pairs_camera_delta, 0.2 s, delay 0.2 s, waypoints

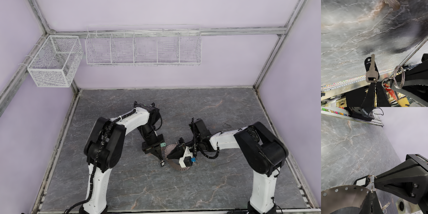R 42 225 855, -90 42 8, -43 -87 -24, 2. L 0 225 852, 41 86 30, 91 -42 -6, 2. Camera 871, 0 -64 -77

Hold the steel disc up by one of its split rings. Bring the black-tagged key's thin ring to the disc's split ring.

R: rotation rx=-0.1 ry=+0.0 rz=+0.4 grip=-2 | L: position x=+5 y=-1 z=+0 rotation rx=-1.3 ry=+0.8 rz=+0.0 grip=-2
